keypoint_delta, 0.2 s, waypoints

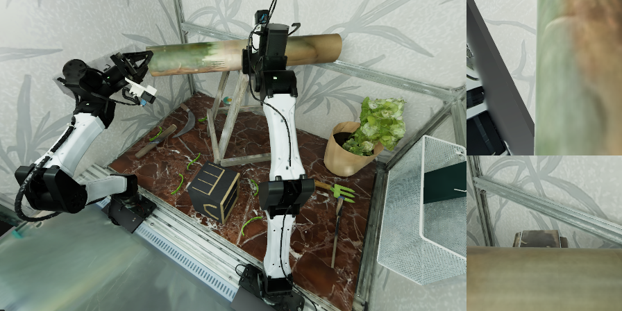R 62 292 643, -17 15 97, 99 0 17, 20. L -252 292 614, 81 -32 49, -12 73 67, 12. Camera 782, 0 78 62, 100 0 0

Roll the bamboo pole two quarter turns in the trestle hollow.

R500490486501491500492491500 L500500501500491493497508509
